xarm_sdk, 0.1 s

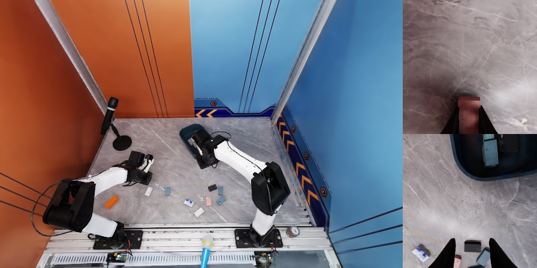R 313 -81 125, 26 11 -96, 40 -92 0, 42. L 290 234 12, 33 -11 -94, -33 -94 -1, 22. Camera -126 -61 874, 64 0 -76, -1 -100 -1
right.set_servo_cartesian([312.7, -81.0, 125.1, -179.9, -16.5, 23.3])
right.set_gripper_position(380)
left.set_servo_cartesian([289.5, 234.3, 12.4, -179.6, -20.5, -19.5])
left.set_gripper_position(199)

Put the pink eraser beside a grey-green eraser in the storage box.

right.set_servo_cartesian([243.4, -89.9, 110.8, -179.7, -18.6, 13.3])
right.set_gripper_position(382)
left.set_servo_cartesian([285.2, 237.1, 10.2, -179.6, -19.4, -19.0])
left.set_gripper_position(99)
